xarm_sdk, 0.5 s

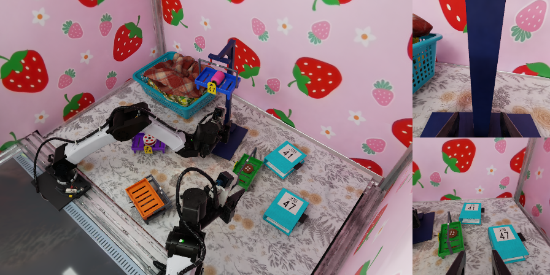R 252 -274 228, 98 -9 -17, -10 -100 0, 29. L 566 12 63, 97 22 -13, 23 -97 1, 45. Camera -173 -534 1025, 49 43 -76, 65 -76 -1
right.set_servo_cartesian([252.1, -273.6, 227.8, 179.3, -80.2, -4.8])
right.set_gripper_position(262)
left.set_servo_cartesian([565.6, 12.3, 63.4, 176.8, -82.8, 16.3])
left.set_gripper_position(399)

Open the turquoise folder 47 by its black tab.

right.set_servo_cartesian([252.1, -273.4, 227.8, 179.6, -80.1, -5.0])
right.set_gripper_position(268)
left.set_servo_cartesian([580.0, 14.0, 61.4, 186.5, -82.4, 6.1])
left.set_gripper_position(400)
